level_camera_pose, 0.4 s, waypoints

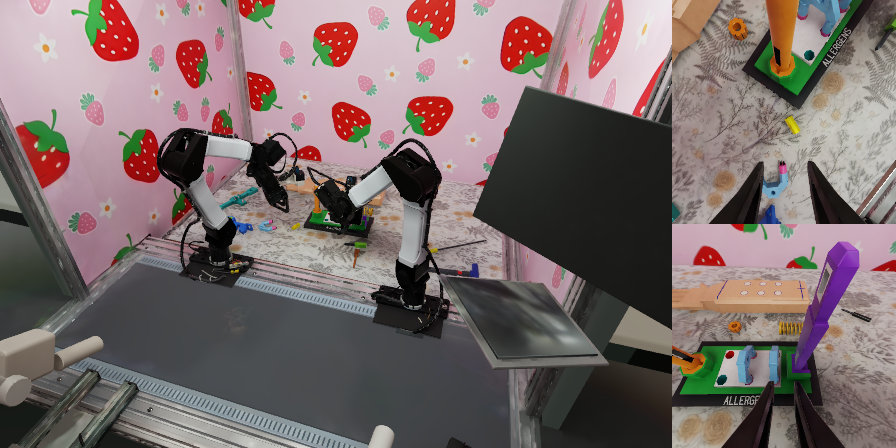R 55 777 1173, 24 52 82, 96 -1 -28, 23. L -177 779 1215, 39 91 11, 32 -2 -95, 45. Camera 872, 0 58 82, 100 0 0
R514694543524552582596499472023 L456695554539591511532498405045

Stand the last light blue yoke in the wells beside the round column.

R522689529528553580595496470023 L446700557515599506538500408045
